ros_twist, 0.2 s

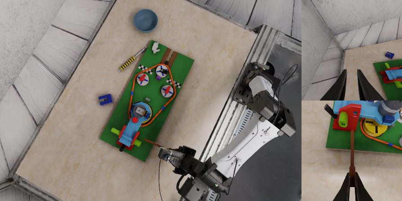R 193 130 91, 57 -1 -82, 7 -100 6, 11. L 330 351 338, 94 8 -34, -2 -96 -27, 23. Camera 318 72 845, 6 -12 -99, -89 -46 0

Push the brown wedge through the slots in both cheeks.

right_twist: {linear: {x: 0.025, y: -0.002, z: -0.003}, angular: {x: 0.01, y: -0.06, z: -0.07}}
right_gripper: {position: 0.000}
left_twist: {linear: {x: 0.000, y: 0.000, z: 0.000}, angular: {x: 0.00, y: 0.00, z: 0.00}}
left_gripper: {position: 0.023}
